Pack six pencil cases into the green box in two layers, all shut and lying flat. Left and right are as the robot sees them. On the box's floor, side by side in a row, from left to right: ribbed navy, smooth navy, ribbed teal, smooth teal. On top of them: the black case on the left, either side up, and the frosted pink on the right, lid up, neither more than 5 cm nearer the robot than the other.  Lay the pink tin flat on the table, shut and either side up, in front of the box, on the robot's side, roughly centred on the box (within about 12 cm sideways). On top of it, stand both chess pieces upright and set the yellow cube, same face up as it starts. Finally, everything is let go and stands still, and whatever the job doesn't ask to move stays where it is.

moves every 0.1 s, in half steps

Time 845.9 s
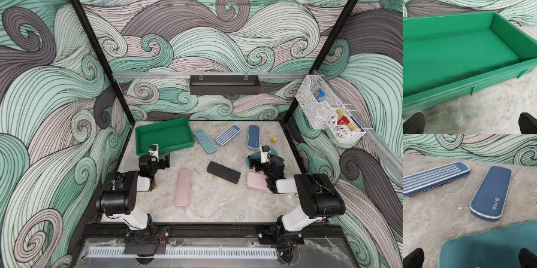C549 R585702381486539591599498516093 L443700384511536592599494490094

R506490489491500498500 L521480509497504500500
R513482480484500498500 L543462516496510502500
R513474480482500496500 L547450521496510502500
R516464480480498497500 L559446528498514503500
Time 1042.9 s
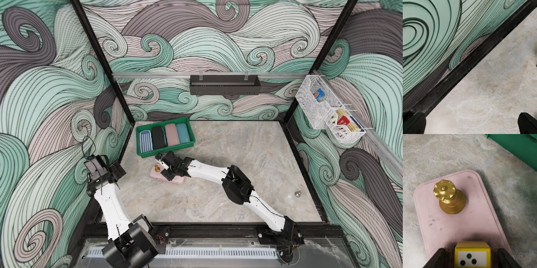C549 R453712365448579532554501584050 L390677339450573546570504571093

R502440501
R504400501502502501500
R514380498
R549414493500512497510
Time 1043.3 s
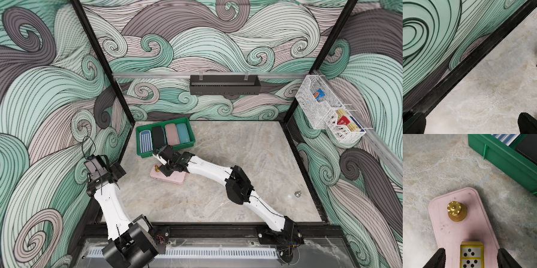C549 R452699366447578533554501584052 L390677339450573546570504571093

R580448489498520496510
R604472487497526495506
R598462501502532504500
R585446511507536513500
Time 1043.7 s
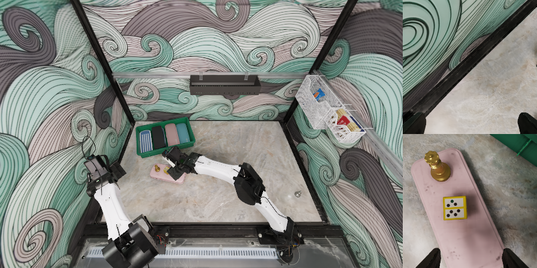C549 R468702361458584533561500579060 L390677339450573546570504571093

R583440511509536515500
R581442510510536516500
R582448508510536513500
R585456508510536513500
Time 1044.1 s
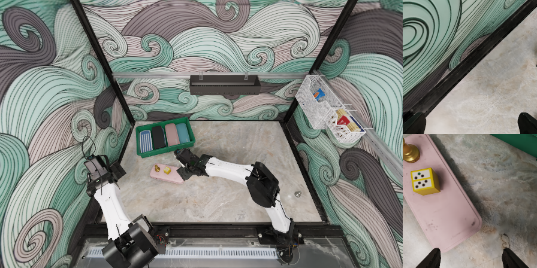C549 R482701360463584539572500569060 L390677339450573546570504571093

R588460508509536512500
R591462507509536512500
R591462507509536512500
R592462506510536510500
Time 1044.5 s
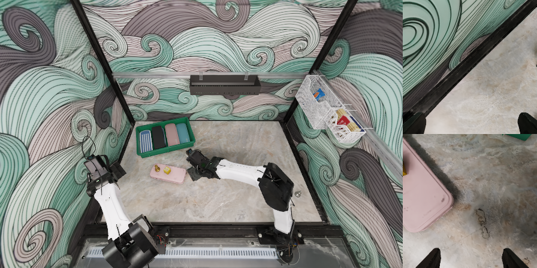C549 R497700359469584544581500558060 L390677339450573546570504571093

R593466504508536509500
R594468503508536509500
R596472501508536509500
R598474501508536506500
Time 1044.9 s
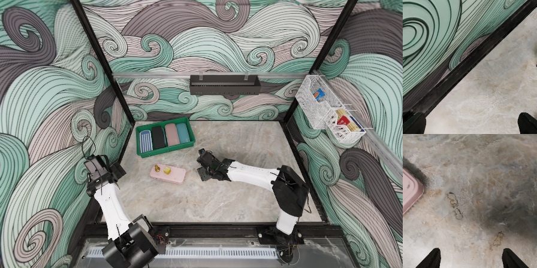C549 R511700358476584548589500545060 L390677339450573546570504571093

R596476501508536506500
R598478501508536506500
R601482498506536505500
R602484496506536505500
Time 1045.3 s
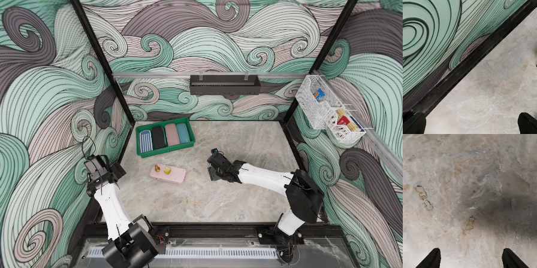C549 R525699357483584551595500531060 L390677339450573546570504571093

R603484494506536502500
R606488491506536502500
R607490490504534501500
R608494488503534500500
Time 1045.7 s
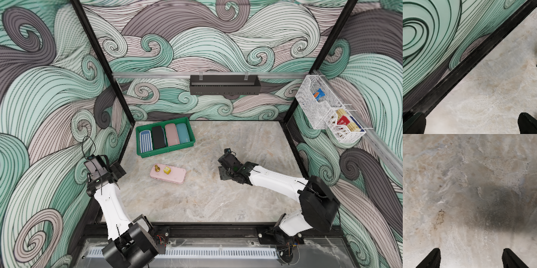C549 R540699356490584553599501516060 L390677339450573546570504571093

R608494488503534500500
R607496487503534500500
R608498482501532498500
R607498480501532498500
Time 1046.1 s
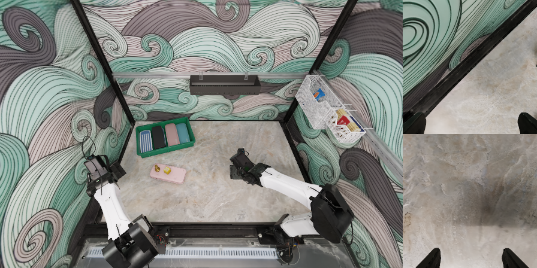C549 R555699355498584554600502501060 L390677339450573546570504571093

R606500478502532497500
R604502474502530497500
R602502473500530497500
R603502472500530497500
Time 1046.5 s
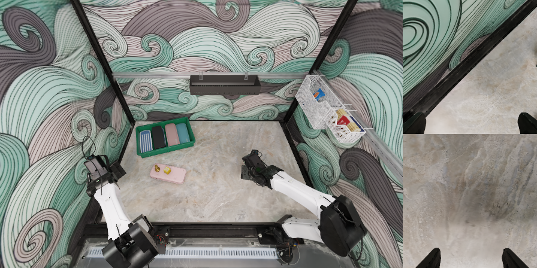C549 R568699353505585553599502487060 L390677339450573546570504571093

R602502470500528497500
R598506465500526497500
R595508463497524498500
R591510462497522498500
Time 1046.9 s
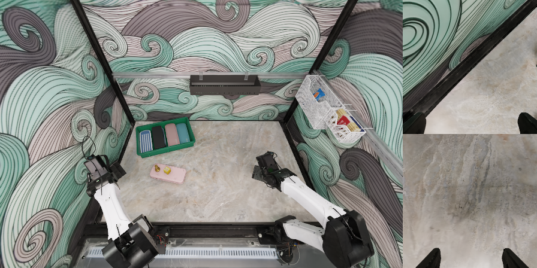C549 R586699349515585551595502468060 L390677339450573546570504571093

R589510461497520498500
R586510458497520498500
R556508467497510498500
R553508468497510498500
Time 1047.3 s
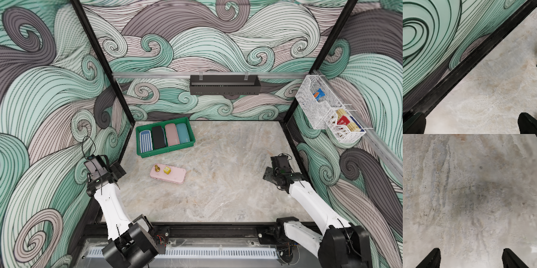C549 R598700345522585548590502456060 L390677339450573546570504571093

R560510466496512499500
R579512458496518499500
R554510466498510499500
R547510466498508499500
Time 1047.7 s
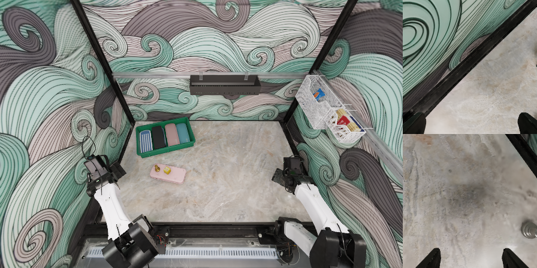C549 R609700341526586544584502446060 L390677339450573546570504571093

R553510465498508499500
R574508461498516499500
R551506471500510497500
R544506476501506498500
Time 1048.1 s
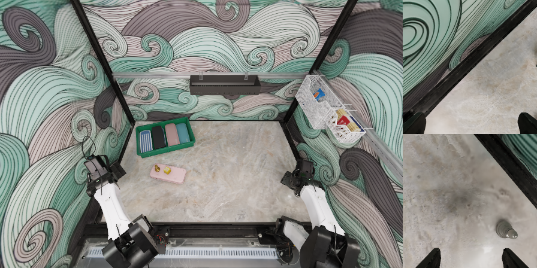C549 R620701336530587540578501438060 L390677339450573546570504571093

R542508479501506498500
R554508476501510498500
R546510480500508497500
R530508488
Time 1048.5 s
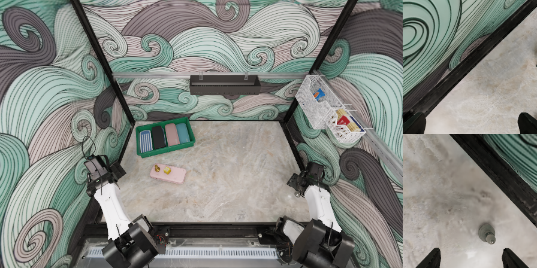C549 R627702333532587536574501432060 L390677339450573546570504571093

R521510493502502497500
R518510496
R516514495504502498500
R515516494
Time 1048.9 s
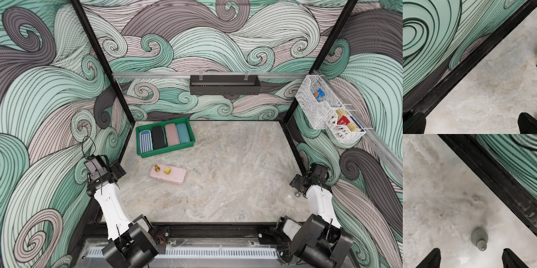C549 R631703332533587536572502431060 L390677339450573546570504571093

R512516494502502497500
R512514494
R512514494502502497500
R511512493
